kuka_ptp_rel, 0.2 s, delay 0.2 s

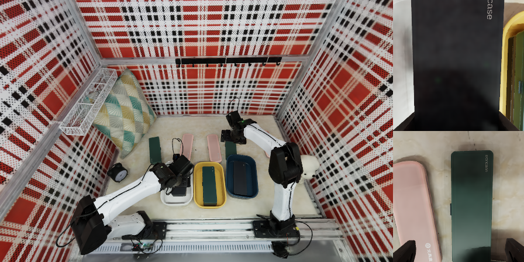R joints 21 116 95 -49 6 25, 449 -150 109, 37 3 -93, -10 -99 -7, 87. L joints -47 69 50 -53 -12 -46, 197 142 124, 35 -8 -93, -1 -100 8, 68. Camera -118 54 888, 64 0 -77, -1 -100 -1

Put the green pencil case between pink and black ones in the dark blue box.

R: PTP_REL {A1 0.09, A2 -0.19, A3 -0.25, A4 0.37, A5 0.14, A6 -0.07}
R: GRIP(87.1)
L: PTP_REL {A1 0.17, A2 -0.08, A3 -0.07, A4 0.25, A5 0.12, A6 0.45}
L: GRIP(52.0)
